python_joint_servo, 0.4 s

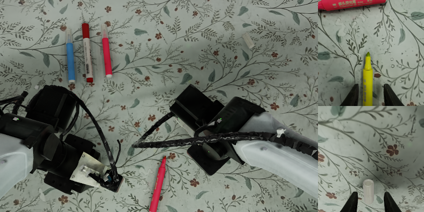R joints 36 102 59 -51 -1 3, 228 -135 26, -3 -2 -100, 54 -84 0, 35. L joints -26 106 60 -50 24 98, 225 117 29, -25 -33 -91, -83 55 3, 36. Camera 154 -6 750, 26 -5 -97, -17 -99 0
right.servo_j([0.629, 1.775, 1.037, -0.898, -0.022, 0.057])
right.gripper.move(0.035)
left.servo_j([-0.448, 1.844, 1.052, -0.875, 0.427, 1.703])
left.gripper.move(0.036)

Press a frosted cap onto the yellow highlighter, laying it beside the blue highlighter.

right.servo_j([0.638, 1.798, 1.029, -0.853, -0.018, 0.054])
right.gripper.move(0.036)
left.servo_j([-0.455, 1.862, 1.026, -0.806, 0.425, 1.690])
